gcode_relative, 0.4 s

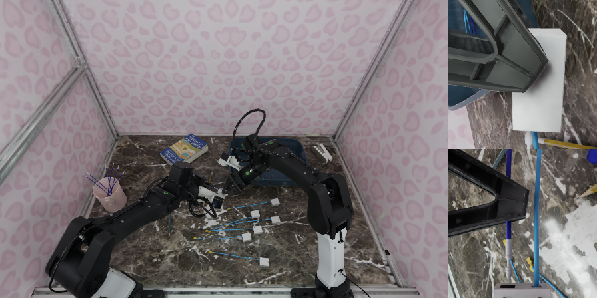R 325 2 148, -24 71 -67, 59 -44 -67, 24. L 347 66 142, 55 -59 -60, -56 28 -78, 1. Camera -133 39 890, 66 -3 -75, -2 -100 3

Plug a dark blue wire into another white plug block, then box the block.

T1 G91 G1 X0.0 Y0.0 Z0.0 A0.0 B0.0 C0.0 S11.5
T2 G91 G1 X-2.6 Y-1.5 Z-0.2 A0.0 B0.0 C0.0 S0.0
